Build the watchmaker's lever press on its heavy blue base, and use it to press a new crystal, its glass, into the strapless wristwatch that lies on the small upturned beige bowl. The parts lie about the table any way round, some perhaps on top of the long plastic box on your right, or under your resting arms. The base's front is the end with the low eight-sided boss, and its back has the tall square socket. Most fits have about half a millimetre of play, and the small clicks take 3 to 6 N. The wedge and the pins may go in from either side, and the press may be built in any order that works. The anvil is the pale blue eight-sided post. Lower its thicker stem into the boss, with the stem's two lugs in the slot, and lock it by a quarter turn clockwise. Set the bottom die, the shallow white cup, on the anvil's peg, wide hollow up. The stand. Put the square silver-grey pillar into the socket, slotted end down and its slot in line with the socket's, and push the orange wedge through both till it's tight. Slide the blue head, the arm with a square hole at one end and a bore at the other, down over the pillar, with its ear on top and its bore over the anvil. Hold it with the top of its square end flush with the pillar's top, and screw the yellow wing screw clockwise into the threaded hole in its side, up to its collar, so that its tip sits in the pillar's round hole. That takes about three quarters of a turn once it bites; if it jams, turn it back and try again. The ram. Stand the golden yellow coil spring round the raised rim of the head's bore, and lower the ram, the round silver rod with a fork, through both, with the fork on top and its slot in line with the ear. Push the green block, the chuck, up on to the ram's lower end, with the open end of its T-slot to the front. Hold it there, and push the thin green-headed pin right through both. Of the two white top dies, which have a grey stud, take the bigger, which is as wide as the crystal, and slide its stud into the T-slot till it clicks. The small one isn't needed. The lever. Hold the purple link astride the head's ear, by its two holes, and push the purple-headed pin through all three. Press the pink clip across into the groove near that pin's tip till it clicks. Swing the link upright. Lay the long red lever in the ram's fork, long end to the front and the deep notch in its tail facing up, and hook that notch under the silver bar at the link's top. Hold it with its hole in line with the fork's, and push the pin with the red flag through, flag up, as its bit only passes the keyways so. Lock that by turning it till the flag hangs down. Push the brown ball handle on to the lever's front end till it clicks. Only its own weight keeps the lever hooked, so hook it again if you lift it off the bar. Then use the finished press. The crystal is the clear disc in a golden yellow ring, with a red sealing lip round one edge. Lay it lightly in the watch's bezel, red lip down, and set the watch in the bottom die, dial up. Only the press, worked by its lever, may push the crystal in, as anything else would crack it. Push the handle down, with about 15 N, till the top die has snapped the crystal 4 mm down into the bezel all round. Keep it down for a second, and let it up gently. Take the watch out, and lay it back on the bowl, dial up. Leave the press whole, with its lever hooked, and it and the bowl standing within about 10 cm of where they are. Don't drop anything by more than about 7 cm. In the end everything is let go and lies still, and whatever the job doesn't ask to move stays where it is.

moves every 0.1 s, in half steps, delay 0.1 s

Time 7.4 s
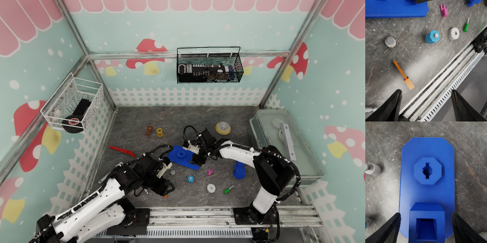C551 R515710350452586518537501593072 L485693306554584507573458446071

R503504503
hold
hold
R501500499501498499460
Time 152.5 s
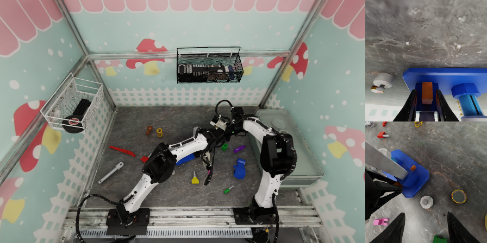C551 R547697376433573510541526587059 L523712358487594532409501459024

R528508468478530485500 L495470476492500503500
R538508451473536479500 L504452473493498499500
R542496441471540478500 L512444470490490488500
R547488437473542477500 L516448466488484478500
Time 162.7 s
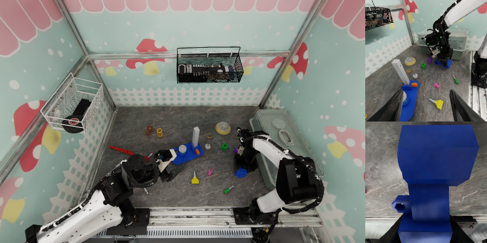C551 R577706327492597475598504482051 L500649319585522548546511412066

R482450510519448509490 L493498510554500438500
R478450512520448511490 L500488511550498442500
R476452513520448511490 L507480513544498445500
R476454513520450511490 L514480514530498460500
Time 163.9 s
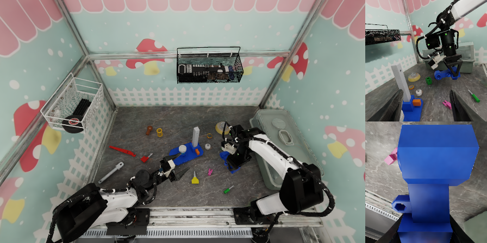C551 R566696329492599487585513551051 L505667325586484549551518416066

R448454520523448519490 L496496502
R448456520523448519490
R447454521523448519490
R444454524525448521490
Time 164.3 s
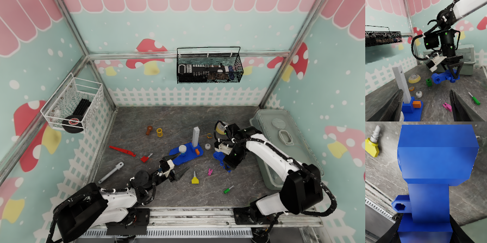C551 R561693330491599490571514569051 L504666325585482550552517416066

R441454527523448522490
R441456527523448522490
R440458525523448522490
R440462525522448521490
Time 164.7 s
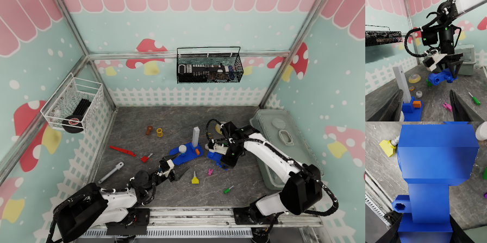C551 R554690331487599494552512585051 L504666325585482550553517417066

R438462524522446521490
R437460526520446522490
R435460524520446522490
R435458524520446522490
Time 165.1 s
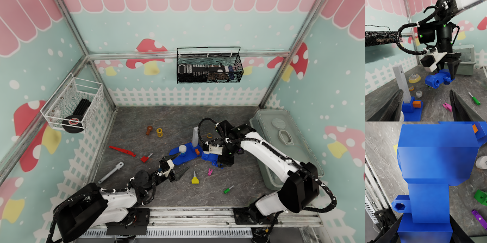C551 R547687332483598496526508596051 L504666325585482550553517417066

R437458523520446522490
R437458523522446524490
R437458520522446524490
R437456520520446525490
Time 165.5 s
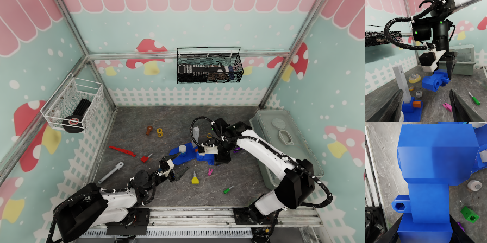C551 R542685334480598497504504600051 L504666325585482550553517417066

R435454519519446524490
R437454520520446525490
R440454514519446524490
R445458511518450522490
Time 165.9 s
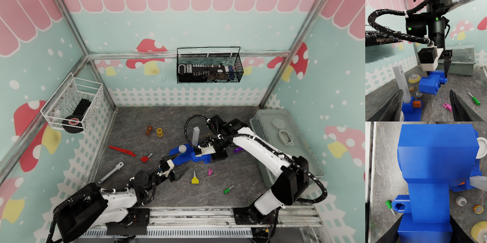C551 R535682336475597498480497598051 L504666325585482550553516417066

R452460510515458519490
R458462507512466520490
R463462507510470518490
R463462507510472518490
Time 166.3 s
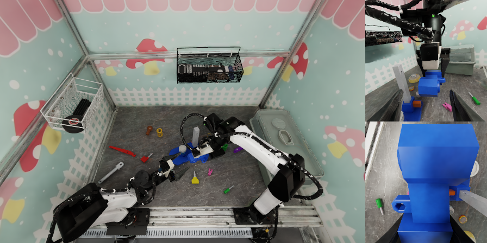C551 R530680338471596497460490591051 L504666325585483550552516416066

R466464504509476517490
R466466504506480517490
R468466505506482517490
R470466505505488515490
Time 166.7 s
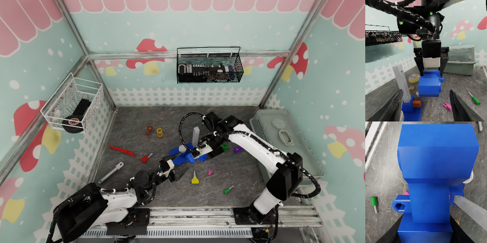C551 R528679338469595497452487587051 L504666325585483550552516416066

R475468503505490515490
R477470501503492514490
R477472501503494514490
R479472502503494514490
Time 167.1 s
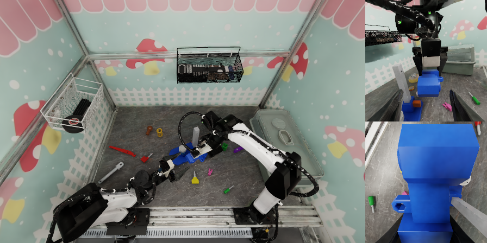C551 R527678339468595497450486585051 L504666325585483550552516416066

R479470502503496514490
R482474502503496511490
R487484499503498508490
R494492497
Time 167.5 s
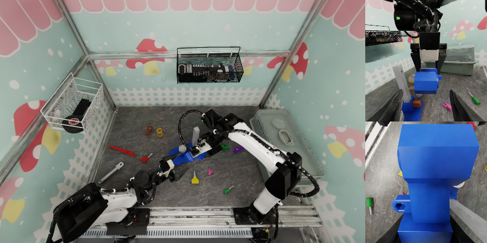C551 R525675339464593497449483584051 L504666325585483550552516416066

hold
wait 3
L514496508
L524494515499498499500
L526492516
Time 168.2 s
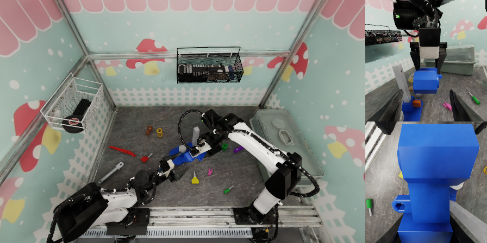C551 R524675339463593497449483584051 L505667326585484550552516416066

L527480518503498494500
L522474518504498493500
L523476516504498493500
L517476511506498494500
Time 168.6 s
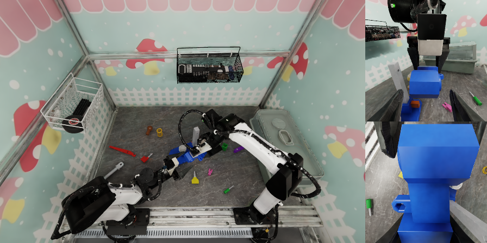C551 R524675339463593497449482584051 L509668328585486550552515416066

L516478510506498494500
L517478511506498494500
L519478512504498496500
L520478511504500496500
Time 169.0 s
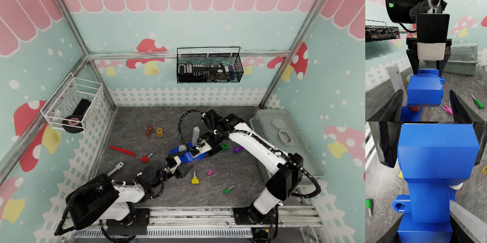C551 R524675339463593497449482584051 L510668329585486550552515416066

L514478508504500496500
L510486507
L507492504
L507492504
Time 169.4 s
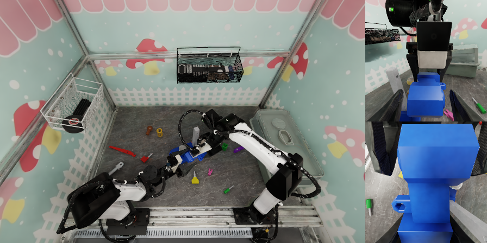C551 R524675339463593497449482584051 L512666330585484550552516416066

L507492504
L507492504
L506494503
L503496503
hold
L501498501501498499464
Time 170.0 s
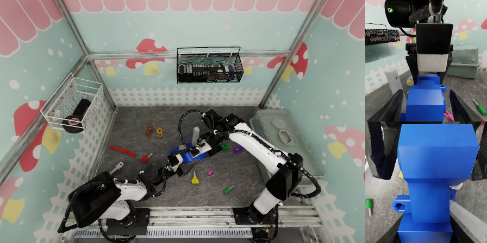C551 R524675339463593497449482584051 L513665330585484550552516416066

L500498500501498499464
L500498500501498499479
L497496500501498499489
L497496500501498499488
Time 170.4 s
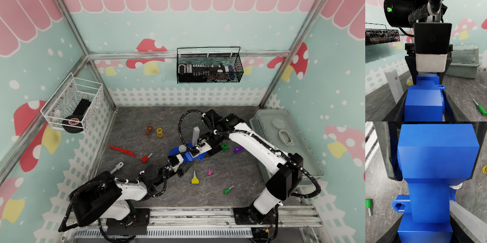C551 R524675339463593497449482584051 L513665330585484550552516416042

L497496500501498499488
L497496500
L497496500
L497496500
L497496500
L497496500
L497498500
L497496500
L496498502
L497498500
L497498500
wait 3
R500500500499500499514
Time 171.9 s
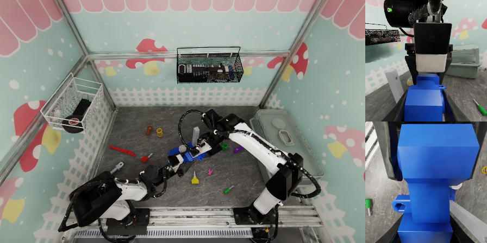C551 R524675339463593497449482584051 L513665330585484550553516417042

R501500499499500499511
R501500499499500499509
R501500499 L504492498
R506494497 L506492497
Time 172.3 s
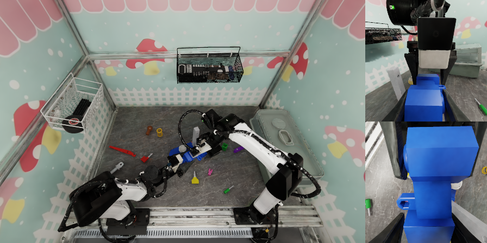C551 R524675339463593498449482584061 L512666331584484552554516418042

R511486494497498497500 L506492497
R517470494 L506492497
R522456494 L504490496
R524452501500500500500 L503490497
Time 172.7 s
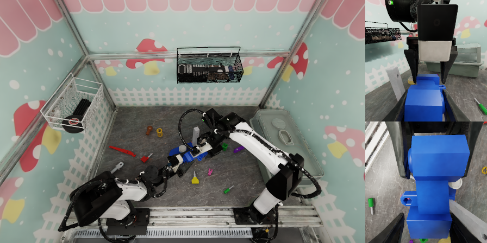C551 R525672338463593497448482584061 L512667331584485552554516417042

R523452505501500501500 L504488498
R516468504 L503490500
R510484501 L503490500
R506500497 L501492499
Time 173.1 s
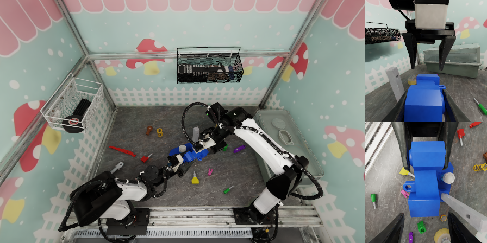C551 R527665339462592500450479584061 L513666331584484551553516417042

R504502498 L500494500
hold
hold
hold
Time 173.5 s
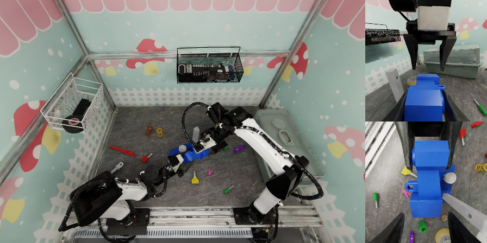C551 R528665339463593499449481584061 L513666331585484551553516417042

hold
R499504501
R499504501
R499506501
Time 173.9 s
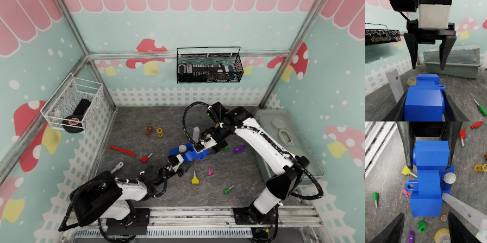C551 R528664339462592499449480583061 L513665331585484551553516417042

R499506501
R499504501
hold
hold
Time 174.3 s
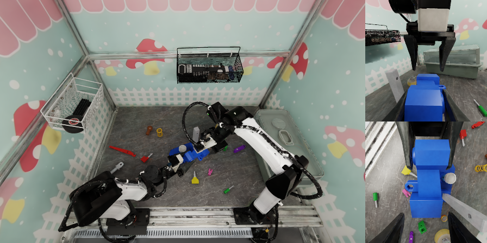C551 R528665339462593498448481584061 L513665330585483551553516417042

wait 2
R506496500506504503500 L499498507490500493490
R510492498510508507500 L497496511480500486490
R521490492514512511500 L496490521468498478490
R529480487522516515500 L494488530461498474490
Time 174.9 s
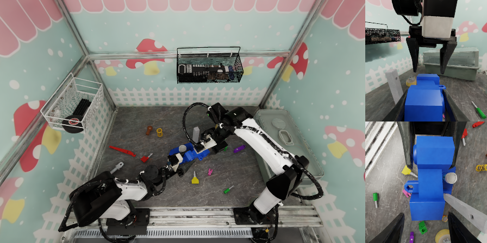C551 R529666339462592499449480584061 L513664331584483551553510416042

R539470479526520519500 L488486538455496471490
R546468475532524522500 L485488544451494473490
R553470473533528523500 L487490546451492473490
R557472472533530523500 L487490546450494474490
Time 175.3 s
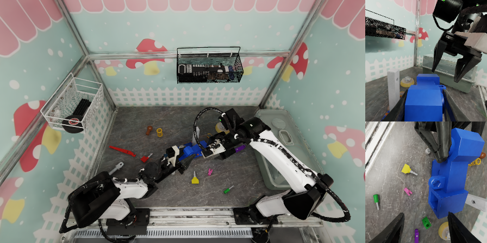C551 R535663334456589509457470585061 L512660334582480554553491416042

R559472473534530522500 L488490547450494474490
R559474473533530520500 L486492547450494474490
R555478477532528519500 L487490546453492474490
R552480480529526516500 L488492544454494476490
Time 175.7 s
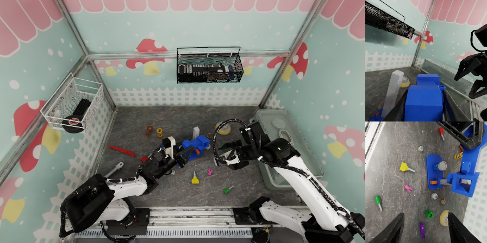C551 R546659325448579531475451584061 L511654341578479560550463422042

R541486489524522512500 L488494541457494478490
R534490494519518509500 L487494540458494480490
R521494504514514505500 L488494536461494480490
R512498511509510503500 L488494536463494481490
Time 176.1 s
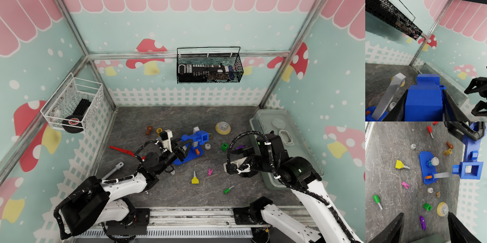C551 R552657321446572544486441579061 L509650346574481564546444431042

R503500514507506501500 L490494537463494481490
R502498513507506501500 L488494536463494481490
R502500513507506501500 L488494536461494480490
R502498513507506501500 L488496536460494478490
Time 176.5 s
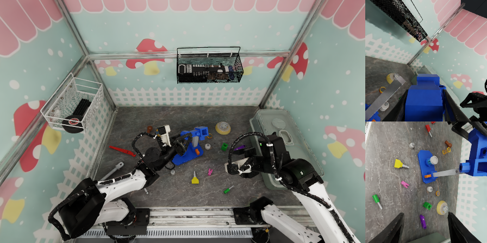C551 R553657321446571545488440579061 L508647351571484568540429441042

R503498511506504500500 L488496536458494477490
R502496507 L487496537457492476490
R502496504 L485496536456492474490
L485496536454492473490
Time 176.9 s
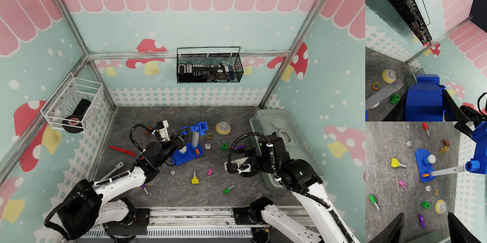C551 R553657322446570548489438578061 L507644355568487572531416456042

L485498536454492470490
L485502533453494469490
L485510530453494469490
L488514527453494469490
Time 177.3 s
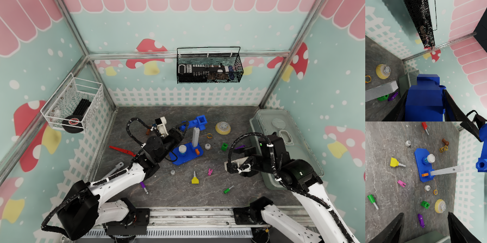C551 R553656322447570548489438578061 L506642359566491575520406471042

L489522523455494471490
L492524520460492473490
L492526517467494477490
L495524514474494481490
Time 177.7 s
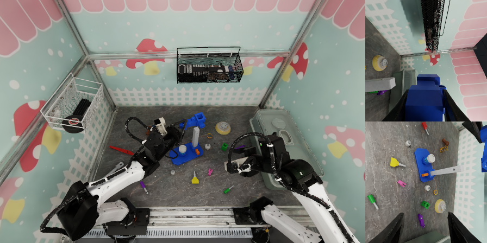C551 R553656322447570548489438578061 L504643362563497577504400492042

L496528513484494488490
L497536511491494495490
L497548511496496499490
L497558509
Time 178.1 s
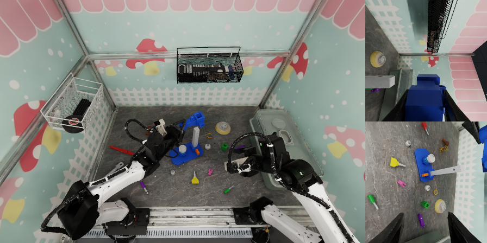C551 R553656322447570548489438578061 L504644363562497578497400499042

L499556507
L499548507496496502490
L496538507
L494536506496496502490
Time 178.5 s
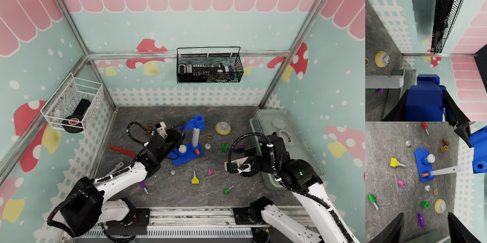C551 R553656322447570548489438578061 L504649363562498578498400500042

L494540506494496503490
L496546507493496504490
L496548507493496504490
L496546507493496504490
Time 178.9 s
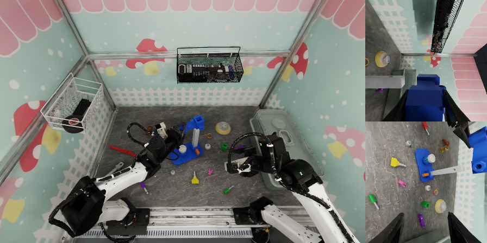C551 R553657322447570548489438578061 L504651363562498578498400500042

L494538506494496503490
L494530506497496503490
L494528506
L494528506496496504490
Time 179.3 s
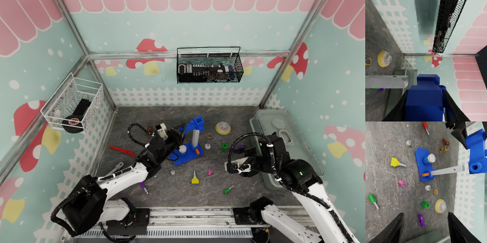C551 R553657322447570548489438578061 L505652363562499578498400500042

L494530506494496503490
L496528504494496503490
L496520504
L497508503
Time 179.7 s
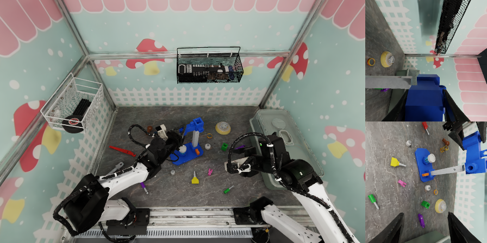C551 R553657322447570548489438578061 L504656364561501579500400502042

hold
L500494500
L500496500
hold
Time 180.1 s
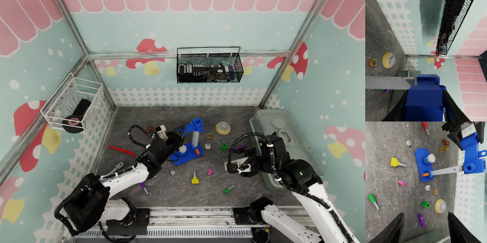C551 R553657322447570548489438578061 L504656364561501579500400502042

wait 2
L499504499
L497510500
L497512500
L500512500
L501508499
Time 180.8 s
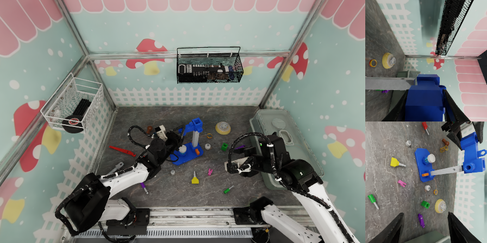C551 R553656322447570548489438578061 L503657364560501580499400502042

L501504499
hold
hold
L501504499
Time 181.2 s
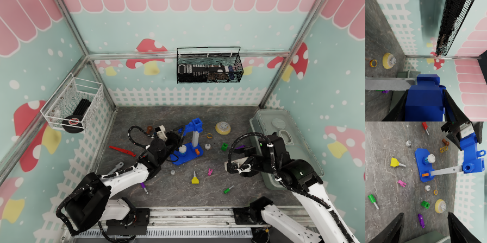C551 R553656322447570548489438578061 L503657364560501580499400502042

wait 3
L501504499501502501490
L504504498501504501490
L504504498
L504500498
L503498497
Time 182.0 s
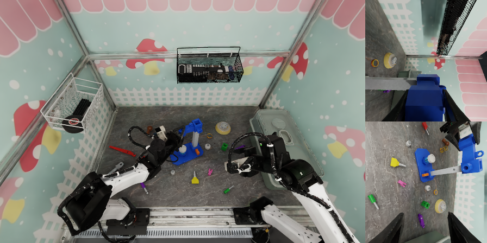C551 R553656322447570548489438578061 L503658364561501579499400502042

L501496499
hold
L501498499
L501500499
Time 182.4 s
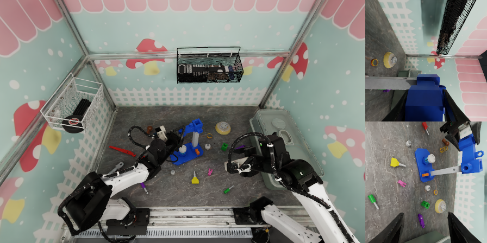C551 R553656322447570548489438578061 L503658364561501579499400502042

L501502499
L500504500
L500508500
L500510500
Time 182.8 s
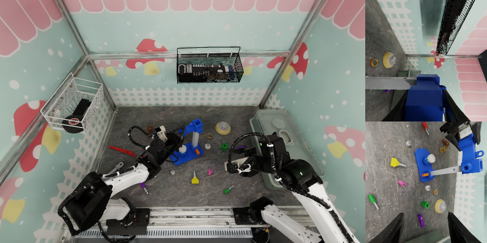C551 R553656322447570548489438578061 L503658364561501579499400501042

L500510500
L500508500500498500490
L500506503
L499506501
